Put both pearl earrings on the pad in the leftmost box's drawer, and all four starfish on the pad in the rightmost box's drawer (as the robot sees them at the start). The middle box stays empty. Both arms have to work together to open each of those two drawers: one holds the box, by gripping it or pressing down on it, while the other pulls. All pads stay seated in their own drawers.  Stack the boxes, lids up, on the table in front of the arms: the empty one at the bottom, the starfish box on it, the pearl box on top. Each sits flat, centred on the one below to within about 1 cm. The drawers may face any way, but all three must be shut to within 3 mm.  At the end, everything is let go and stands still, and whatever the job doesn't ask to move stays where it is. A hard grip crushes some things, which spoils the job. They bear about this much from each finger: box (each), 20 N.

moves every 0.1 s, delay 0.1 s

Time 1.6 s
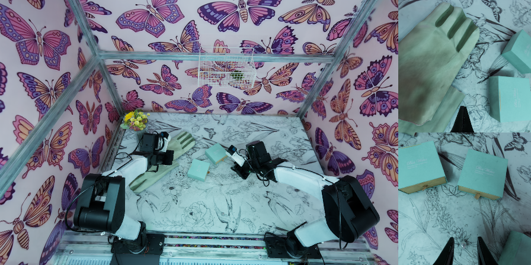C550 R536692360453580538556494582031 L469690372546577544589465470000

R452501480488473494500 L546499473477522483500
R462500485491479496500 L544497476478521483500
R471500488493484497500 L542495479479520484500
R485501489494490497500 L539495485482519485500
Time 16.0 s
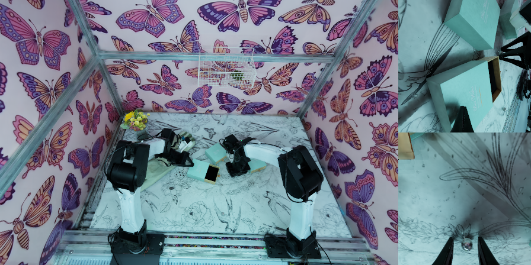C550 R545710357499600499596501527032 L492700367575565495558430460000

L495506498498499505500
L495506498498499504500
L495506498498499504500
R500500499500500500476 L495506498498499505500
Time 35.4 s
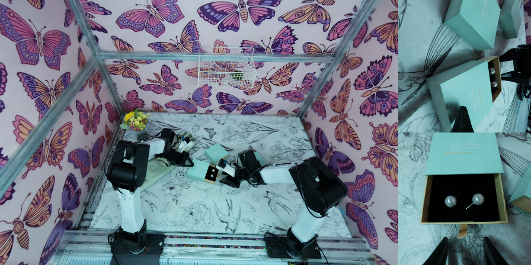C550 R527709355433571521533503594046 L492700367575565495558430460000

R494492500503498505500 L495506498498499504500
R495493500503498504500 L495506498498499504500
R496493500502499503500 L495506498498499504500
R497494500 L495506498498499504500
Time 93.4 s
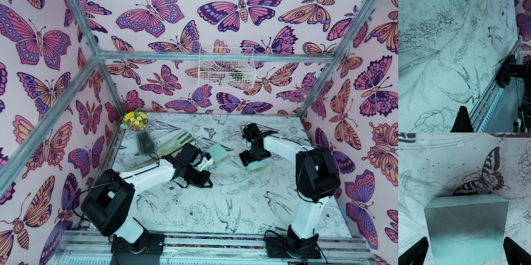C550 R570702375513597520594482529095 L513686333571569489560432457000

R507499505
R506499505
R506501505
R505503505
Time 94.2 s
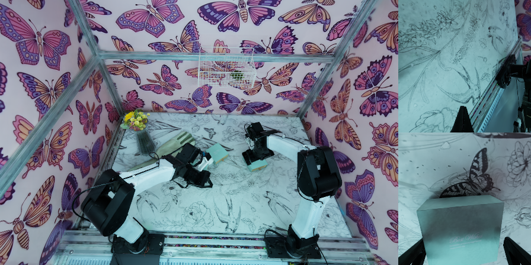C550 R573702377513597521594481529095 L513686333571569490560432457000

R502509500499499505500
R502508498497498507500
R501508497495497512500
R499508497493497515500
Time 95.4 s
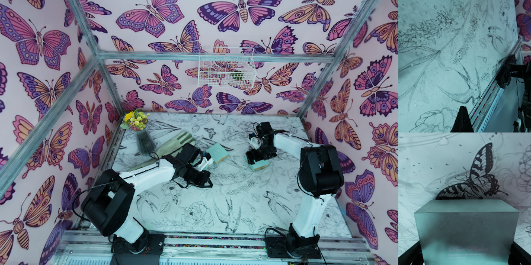C550 R575706377496599516594499533095 L513686333571569490560432458000

R496500499
R498500499
hold
hold
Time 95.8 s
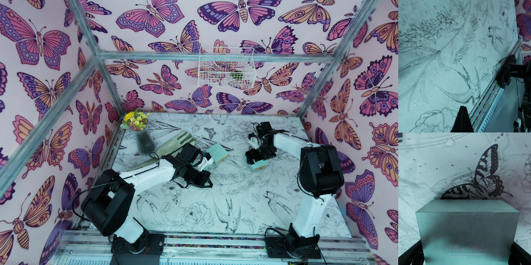C550 R574705377493599515594501533095 L513686333571569490560432458000

hold
hold
R501500500500500500495
R501500500500500500495
hold
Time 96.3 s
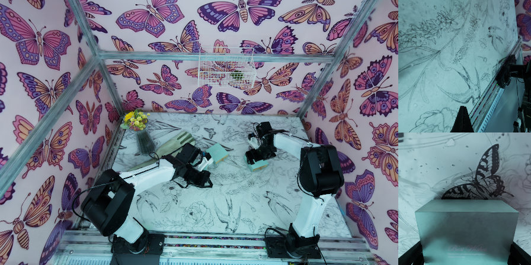C550 R574705377493599515594501534092 L513686333571569490560432458000

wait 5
R500492500
R501485500
R500469501
R500455502
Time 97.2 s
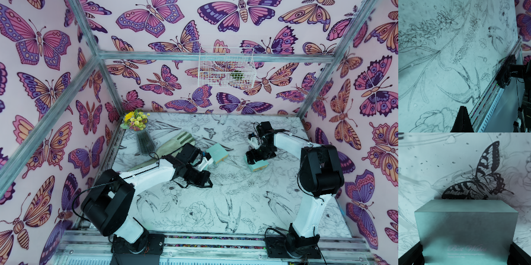C550 R574704377493599513594502534092 L513686333571569490560432458000

R493447503
R486444502502498500500
R469456502502495500500
R453470502502492500500
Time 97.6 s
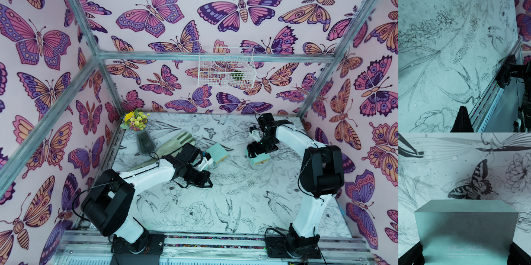C550 R572690381493599515594502535092 L513686333571569490560432458000

R443486500500491500500
R442498500498492499500
R445504502496494498500
R447503502496494497500
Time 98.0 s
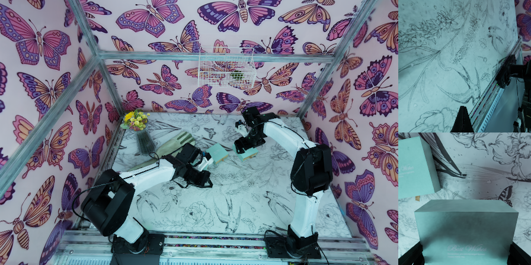C550 R553687383490599513588502547092 L513686333571569490560432458000

R448499503498494497500
R448497502498493497500
R452497505501494498500
R456498509503495500500
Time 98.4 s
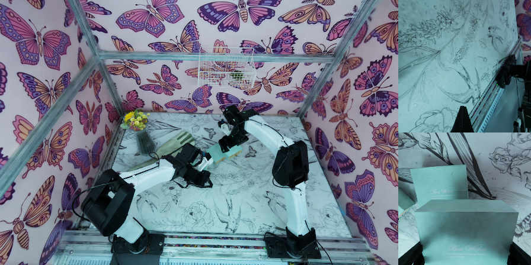C550 R534687387489599512583503556092 L513686333571569490560432458000

R465504509503496500500
R471508510504498501500
R484515504501499499500
R493519497499500497500
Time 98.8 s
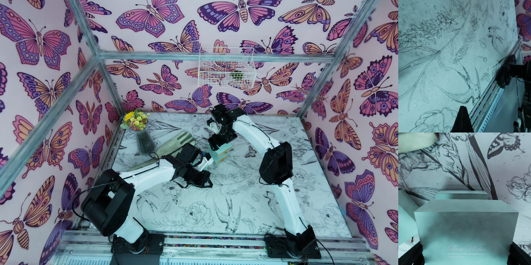C550 R525690389487598512580503560092 L513686333571569490560432458000

R496513498
R496507499
R495504500
R495504500
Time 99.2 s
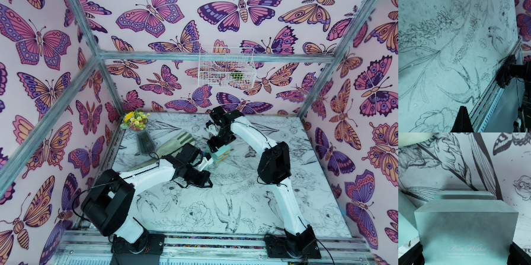C550 R525693389488599511580503560092 L513686333571569490560432458000

R495504500
R496503500
R496503500
R498502500
R501502500
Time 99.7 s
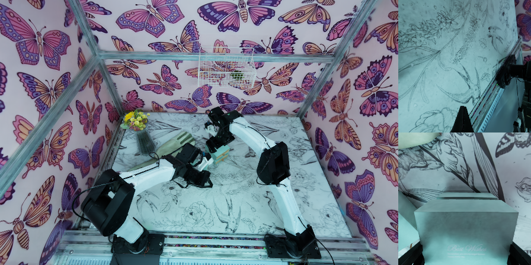C550 R523693389488599512580502560092 L513686333571569490560432458000

R502502500
R502502500
hold
hold
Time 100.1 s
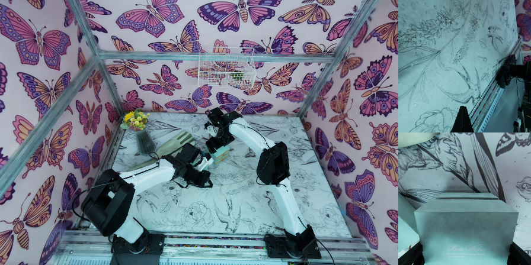C550 R523694389489599512580502559092 L513686333571569490560432458000

hold
R501502500 L494500495
R501505500 L487501490
R501507500 L470501478
R500505501 L456501466
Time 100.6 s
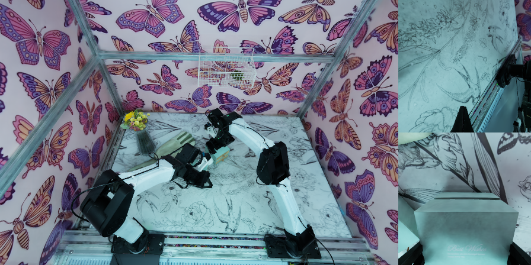C550 R524696388490599511580502559092 L511686331571570490560432457000

R499501502 L442503449498505501500
R499500502 L437504435496510501500
R499500502502500502504 L441505439496509500500
R499500502 L446505447497506499500
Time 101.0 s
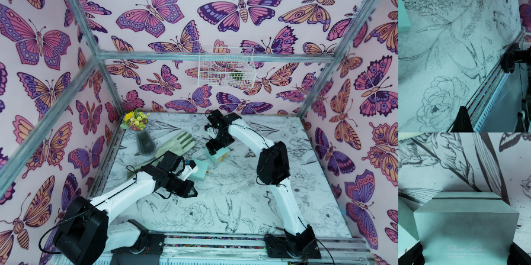C550 R524697388490599511580502559093 L491685319570571491561434456000

R498492501 L461503463497502498500
R497479502502500502500 L473502473497501498500
R498471503502500502500 L487503479497502498500
R499468502 L494503483497503498500
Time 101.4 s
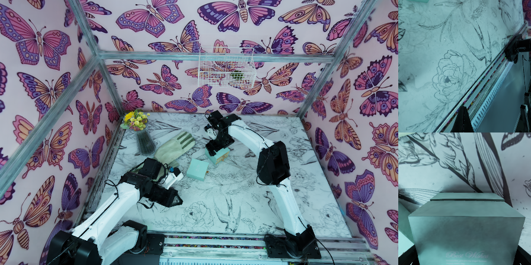C550 R523695389489599512580501559095 L480685314570571494562435457000

R500467498500499501500 L499503485497503498500
R501468493 L500502489497502497500
R487479481495488502500 L500502490497502497500
R473491468493478505500 L500502491497501497500
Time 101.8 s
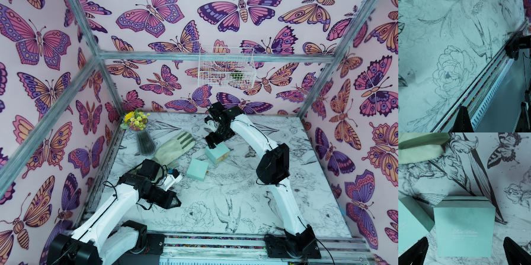C550 R522682391485597518580501560095 L480685312570571492561434456000

R457503453491467508500 L500502492497501498500
R445506447491460512500 L501501495
R438499452495458516500 L501500498
R435491461499459520500 L500500499
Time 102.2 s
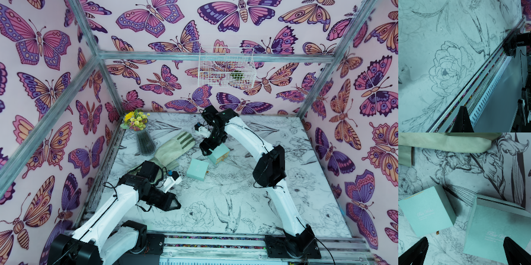C550 R508686378475597503556512582095 L480686310571569489559432457000

R446502473501467518500
R456516481501474515500
R475531486498483509500
R488535490497490505500
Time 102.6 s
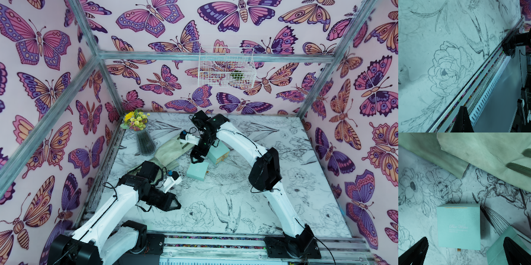C550 R495689371464593495530517594095 L480685310572569489559432456000

R493529494498494504500
R494521496499496504500
R494514497500496504500
R496511496499497503500
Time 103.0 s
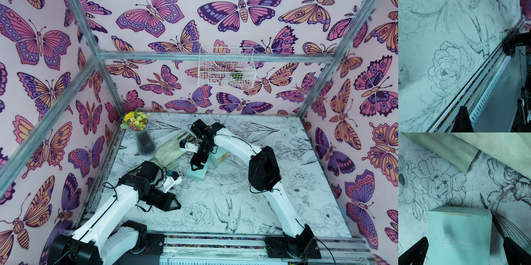C550 R495700370465593492528519594095 L480685310572569489559432457000

R496505495499497503500
R496500495499497503500
R496497496499497503500
R497496495498498503500
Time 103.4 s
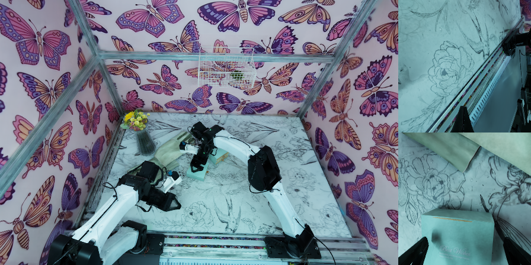C550 R495702370464593492527519594095 L480685310572569490559432457000

R498497495498498502500
R498496495498498502500
R498497495498498502500
R499497496
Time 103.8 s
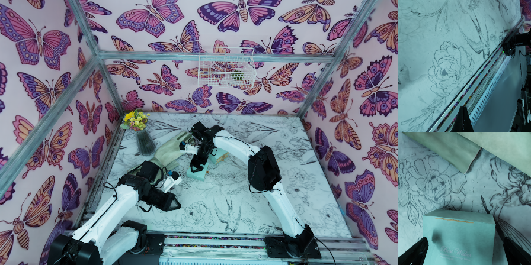C550 R494702369463593491526520595095 L480685310572569490559432457000

R500497497
R501498498
R501498499
R501498500
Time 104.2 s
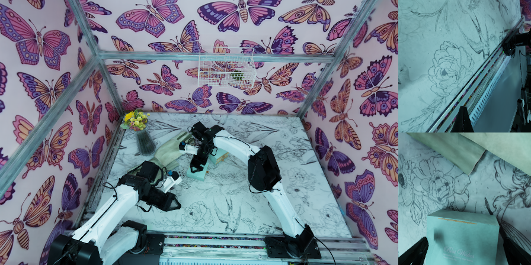C550 R494702368462592489525521595095 L480685310572569490559432457000

hold
R500498501
R500498501
R500498501
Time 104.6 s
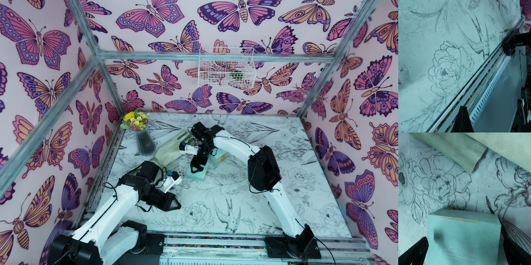C550 R494702368463592489525522594095 L480685310572569490559432457000

R499498501
R500498501
R499498501
R500498501
R500498501
R500498501
R499498501
R499498501
R500498501
R497498499
R495498497
R494498497
R492498495
R491498494
R491498495
R491498495
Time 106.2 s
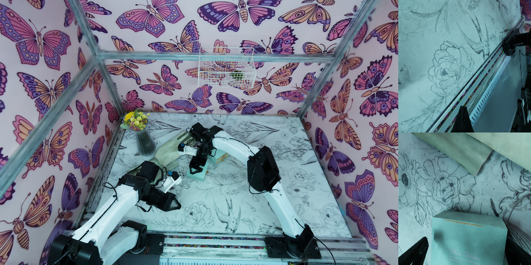C550 R492702366463592488524522595095 L480685310572569490559432457000

R491498495
R492499495
R493501495
R494504495
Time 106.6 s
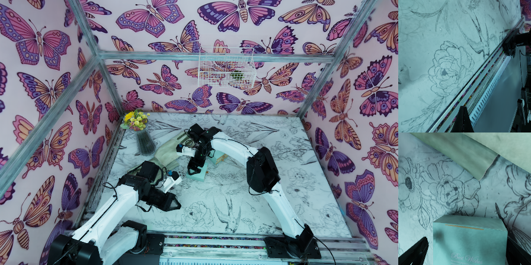C550 R490702365462592489524522595095 L480686310572569490559432457000

R496505496
R497506495502501499500
R497506495
R497505496505502498500
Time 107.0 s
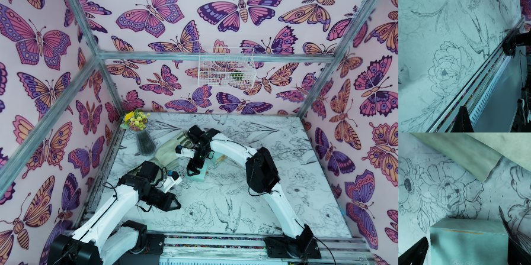C550 R490704364463592489524521595095 L480686310572569490559432457000

R497503498508503498500
R498502499512505497500
R497501501515506496500
R496500504514506497500
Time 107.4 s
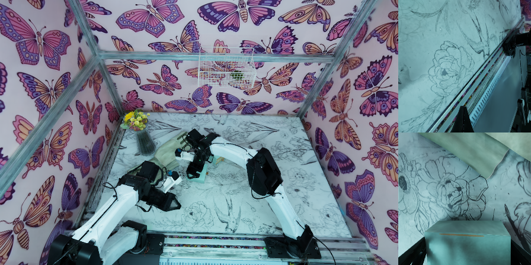C550 R490705362466594497527513595095 L480686310572569490559432457000

R496500507513506498500
R497500508509505499500
R499499508506504499500
R498498507505503500500
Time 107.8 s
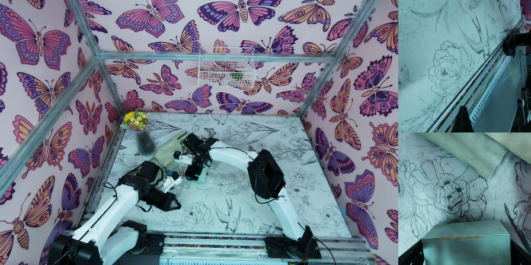C550 R489705362468595505530505595095 L480686310572569490559432457000

R499499506504502500500
R499499505503502500500
R499499503
R500499502
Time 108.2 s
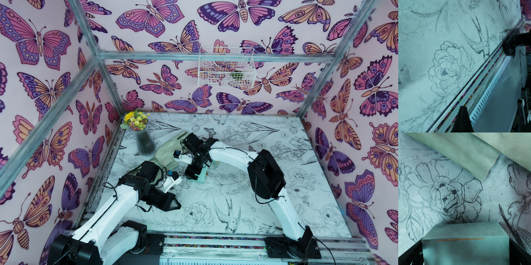C550 R489705363468594508531502595095 L480686310572569490559432457000

hold
hold
hold
hold
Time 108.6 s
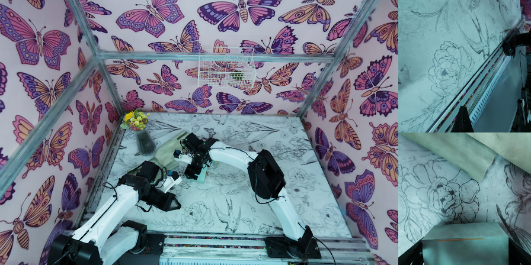C550 R489705364468594509532502595095 L480686310572569490559432457000

hold
R500500499500500500495
R500500499500500500495
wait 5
R500493499
R500485499
R499469499
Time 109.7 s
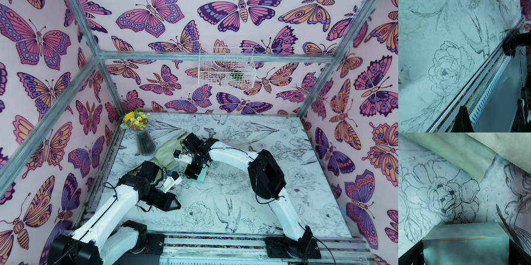C550 R489705363469595509532502595093 L480686310572569490559432457000

R498453501
R497441503
R500439501
R509446503499502499500
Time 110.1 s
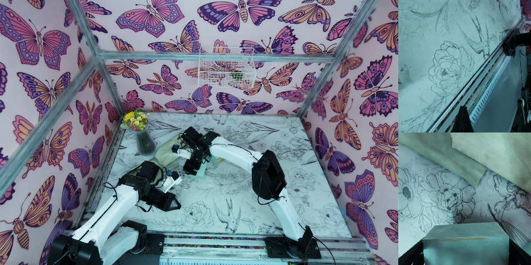C550 R487690365466594511532500595093 L480686310572569490559432457000

R516454505498505497500
R530474518497513497500
R541493531496521496500
R551508542494527495500
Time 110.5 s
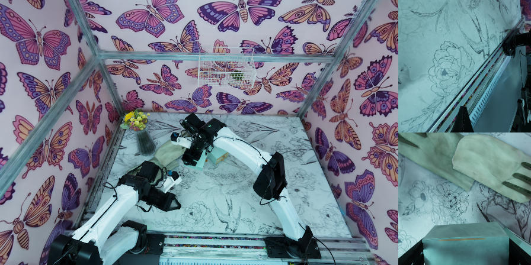C550 R491676368465593514539501592093 L480686310572569490559432457000

R553509547495529496500
R549507546497528497500
R544506544498527498500
R534504543500523500500
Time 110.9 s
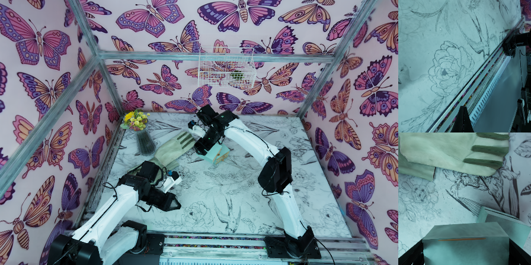C550 R508676382474594521564501577093 L480686310572569490559432457000

R527504544502521502500
R520516538501516501500
R515528531499512500500
R511537519497508498500
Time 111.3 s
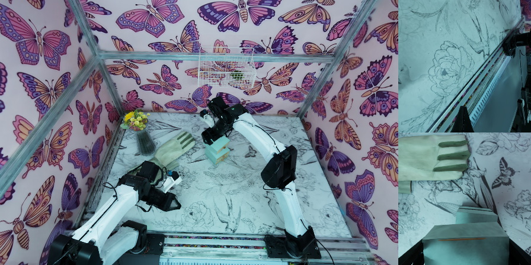C550 R516674392475593528577501564093 L480686310572569490559432457000

R509541510495505497500
R506536505496503497500
R504525506497502498500
R502515509
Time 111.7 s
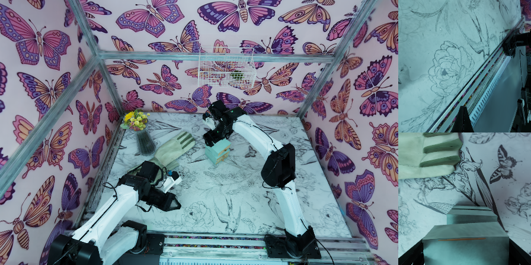C550 R518681392478594525579502562093 L480686310572569490559432457000

R502511509
R502511509
R502511509
R502511508
R501511506
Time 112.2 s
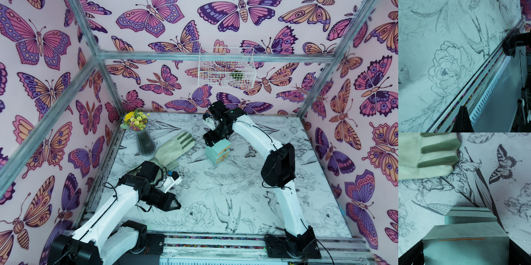C550 R518682394477594526579502561093 L480686310572569490559432457000

R500507503
hold
R499498500
R500497499
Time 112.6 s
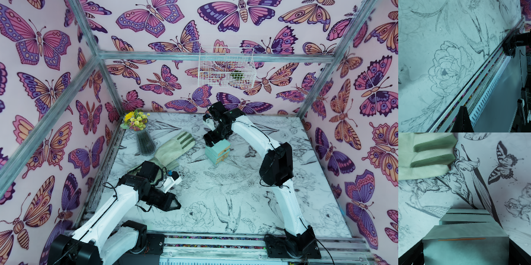C550 R518684395478594525579502561093 L480686310572569490559432457000

R500498499
hold
R500499499
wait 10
R501502499
R501505499
R502507499
R501506500
hold
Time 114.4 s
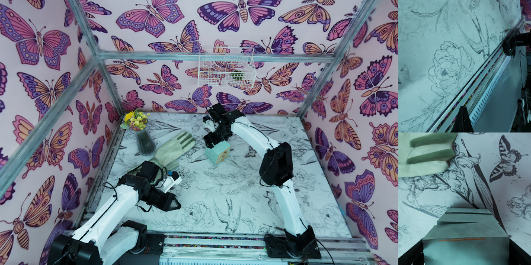C550 R519687394479595524580502561093 L480686310572569490559432457000

hold
R500500502501500501504
hold
hold
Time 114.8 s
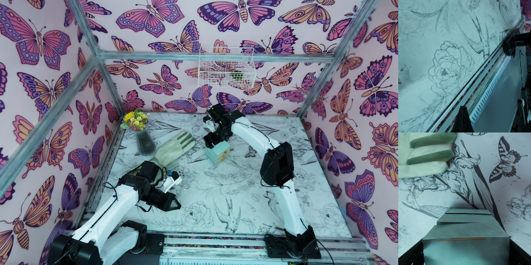C550 R518688394479595525580502561095 L480686310572569490559432457000

R501498501
R501497500
R502497500
R502492499
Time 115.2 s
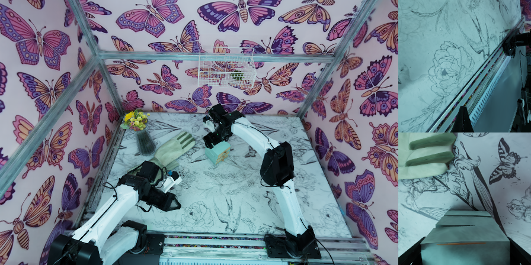C550 R518688395478594525580502561095 L480686310572569490559432457000

R502487499
R504482496499500498500
R506478493497500498500
R501474499500500499500
R497474505502500501500
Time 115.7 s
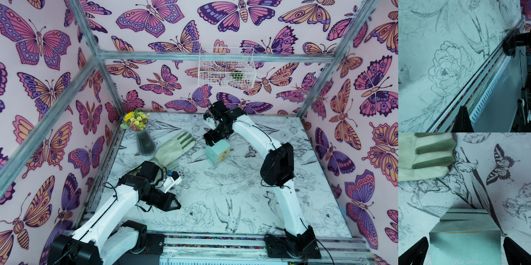C550 R519680395477594527580502560095 L480686310572569490559432457000

R501479497502500501500
R507490486500500500500
R520505465495500496500
R525497456496500497500
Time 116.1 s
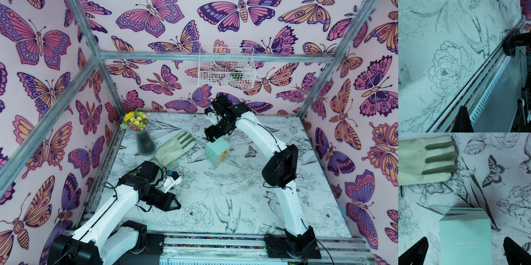C550 R521676391478594526580502560095 L480686310572569490559432457000

R520487464
R513485475502500501500
R503492490
R499503497
